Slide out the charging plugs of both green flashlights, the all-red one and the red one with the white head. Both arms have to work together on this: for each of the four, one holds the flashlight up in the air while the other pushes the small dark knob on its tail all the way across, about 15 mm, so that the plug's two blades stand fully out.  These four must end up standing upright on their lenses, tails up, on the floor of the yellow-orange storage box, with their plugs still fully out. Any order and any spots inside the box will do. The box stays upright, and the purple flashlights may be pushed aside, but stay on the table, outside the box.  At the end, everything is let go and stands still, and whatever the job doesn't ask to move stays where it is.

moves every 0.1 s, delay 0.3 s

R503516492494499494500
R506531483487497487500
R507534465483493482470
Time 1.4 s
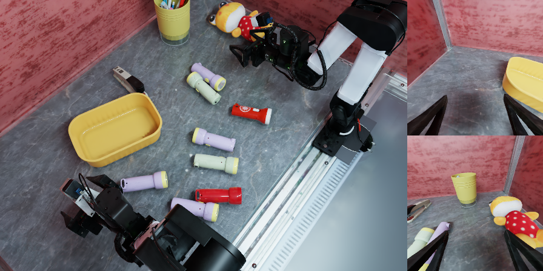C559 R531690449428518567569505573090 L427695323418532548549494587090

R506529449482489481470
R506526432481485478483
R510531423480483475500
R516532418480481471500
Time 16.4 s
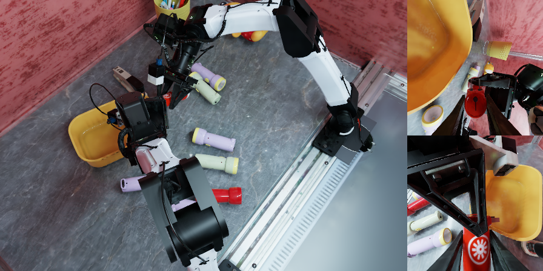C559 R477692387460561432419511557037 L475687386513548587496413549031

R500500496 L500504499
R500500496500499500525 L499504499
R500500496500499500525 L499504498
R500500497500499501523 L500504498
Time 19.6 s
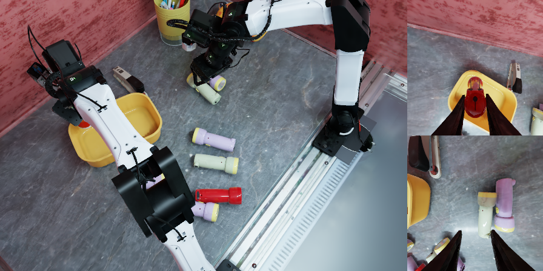C559 R502696413470595512570514570045 L424672372456581539550486585031

R506513505503503495500 L495513491493498499490
R504510504503502496500 L497509493495498499490
R503505502 L499504496
hold
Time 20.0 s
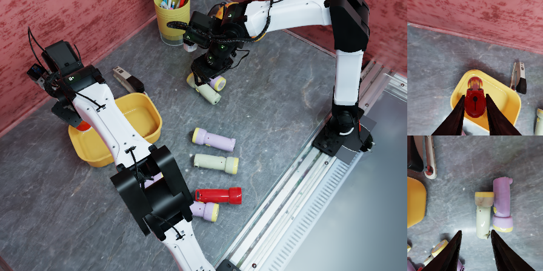C559 R503698414472595514572511568045 L423674370456583535549490586031

L500498500
hold
hold
hold
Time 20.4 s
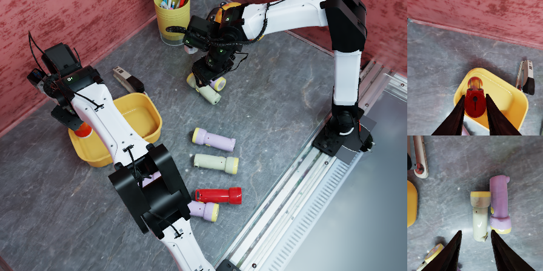C559 R504700414475595517574507567045 L423676369456584531548493587031

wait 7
R502507499499500498500
R506514499498500495500
R505528499497500492500
R504538501496501489500
R502537501496501490500
R500528502497501492500
R495514502498501496500
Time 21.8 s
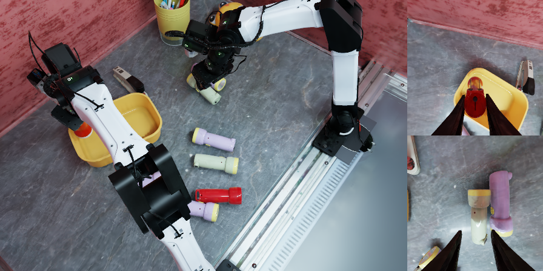C559 R505705414480597515574504567045 L423676369456584531548493587031

R492507504
R493502503
R494499503
R495499502
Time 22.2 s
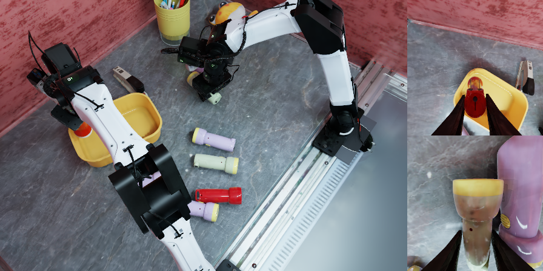C559 R507716414491599512574498567045 L423675369456584531548493587031

R495499502
R495499502
R495499502
R495499502
R496499502
R497499502
R499499501
hold
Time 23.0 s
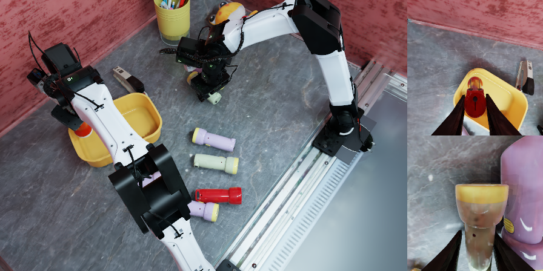C559 R506716414491599512574499567045 L423676369456584531548492587031

hold
hold
R500499500500500499460 L504504503498500499490
R500499500500500499460 L507509505495499498490
R500499500500499500464 L507524511493499496490
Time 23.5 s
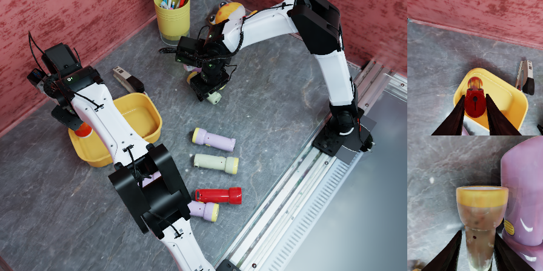C559 R505716414490599512575499567045 L423676369456584531548492587031

R501499499500499499464 L504540516490500495490
R504492495498502501464 L503552515489500494490
R507485491496505502490 L503556509487500493490
R506468479489514505490 L502545502489500495490
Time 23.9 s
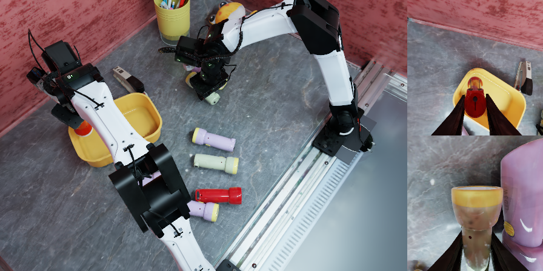C559 R505716414490599512575499566036 L423675370457585531547492588031

R505452468483522507490 L500531502492500497490
R486440458475532508490 L500523502494500498490
R466435452469540509490 L499522503494500498490
R447439449465542507490 L500521502494500498490
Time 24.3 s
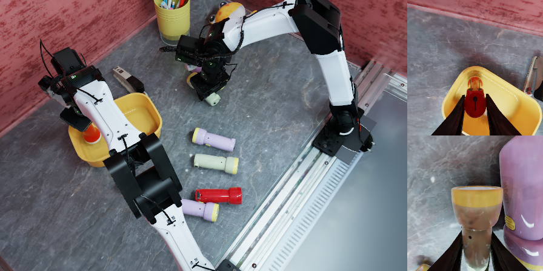C559 R506714412490599507579504561036 L424689373462589524547496588031

R444453446461541502490 L501519500494500499490
R447472453462535497490 L502517498495500499490
R450481459465530496490 L502515498495500499490
R464485470473521497490 L502515499495500499522
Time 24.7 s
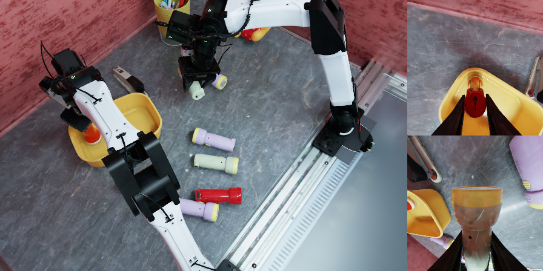C559 R492693402475596487593528525036 L423691374463590523547497588031

R474487478481514498490 L503515499495500499522
R490491485488508498490 L502507500497500500520
R496494489493504498490 L502497502500501500500
R501497491495501498490 L502471511509506504500
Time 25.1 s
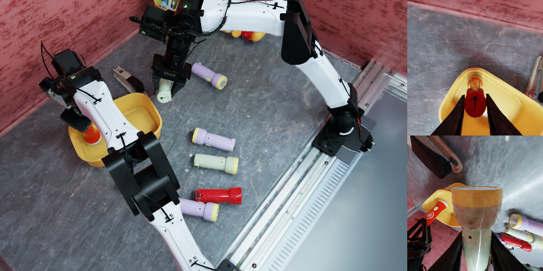C559 R474688393467589468594531490036 L423691374462590523547497588041

R501498492497500499490 L502448520517510507500
R500498493 L519430520524520509500
R500498493 L537416517530528511500
R500499494 L557422511532537514500
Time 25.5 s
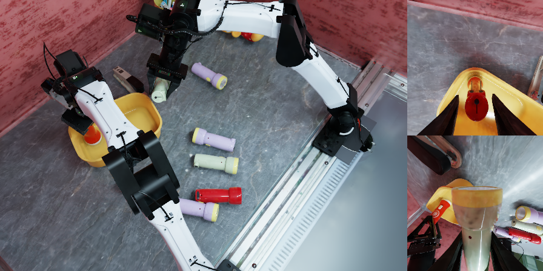C559 R472686391467587464594529482036 L423692375462590523548498588052

R500499495 L568431514534543516500
R500499498 L578454511532546518465
L583471508530547519465
L581487503525543517481
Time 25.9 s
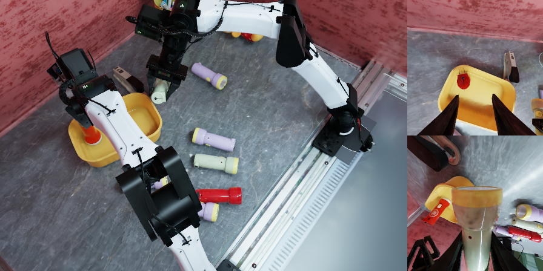C559 R472686390467587462594528482036 L434675375464579551567484573052

L574492500523539516500
L554489502519529513500
L539488503515522510500
L521481507513514508500
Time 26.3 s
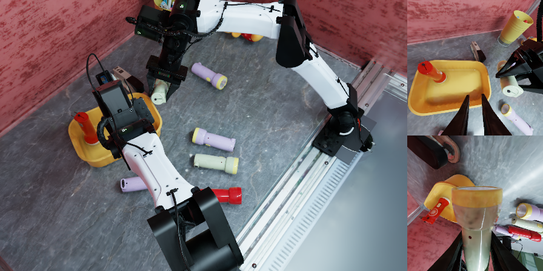C559 R472686389467586462594528482036 L460676371483563576591480536018

L512480506511510506500
L508481504509507505500
L507483503507506504500
L506485502506505503500
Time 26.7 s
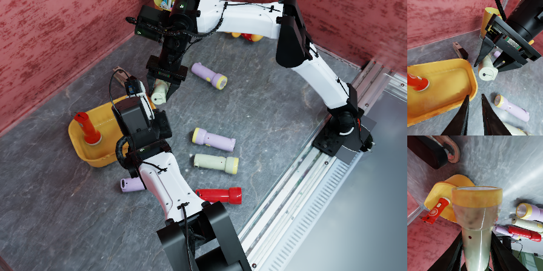C559 R472686389467586462594528482036 L470678371494556583597484518018

L506486501505505502500
L505488501505504502500
L504492500503502501500
L502498500
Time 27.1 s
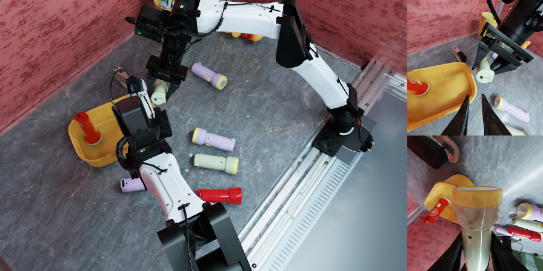C559 R472686389467586462594528482036 L471676372495553585598485515018

hold
hold
hold
hold
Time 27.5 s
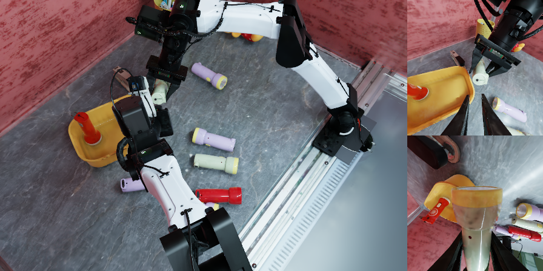C559 R472686389467586462594528482036 L472673372497549587598486511018

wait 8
L500502509499504504500
L502503518499507508500
L502507524498507507500
L500506527498506505500
L497502522499504504500
L495500517500502503500
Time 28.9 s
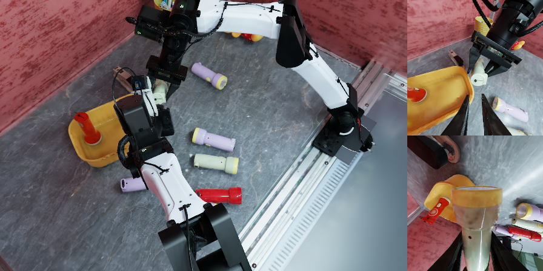C559 R472686389467586462594528482036 L473675374499551586599489508018

L496498510
L497497507
L497496506
L497496506
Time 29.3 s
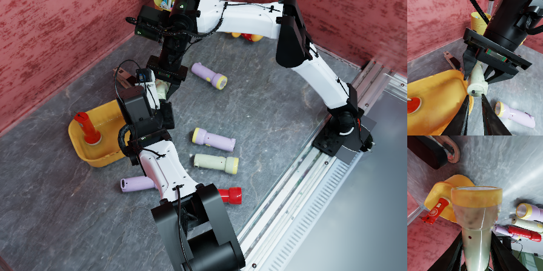C559 R472686389467586462594528482036 L474678379501553585599491504018

L497496506
L497496506
L497496505
L498498503
hold
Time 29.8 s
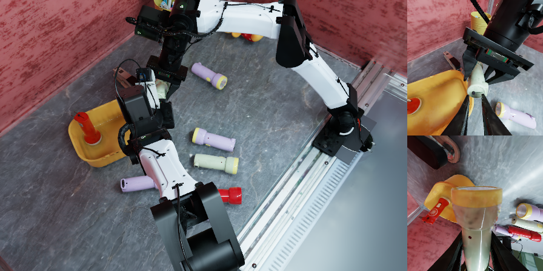C559 R472686389467586462594528482036 L473677380501553585600491504018

hold
hold
hold
hold
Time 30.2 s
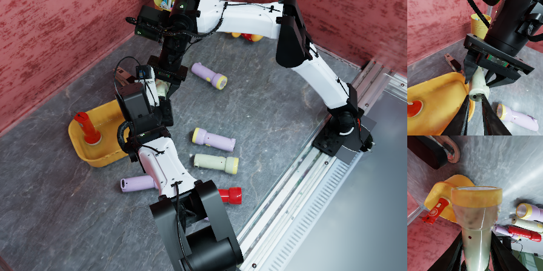C559 R472686389467586462594528482036 L473677381501552585600493504018

L501502504499501499500
L502505508
L503509510498502499500
L504512509498502499500
R500498495 L516511506499504497500
R499497492498498501490 L528509502500507496500
R499496490497497501490 L545508499500512493500
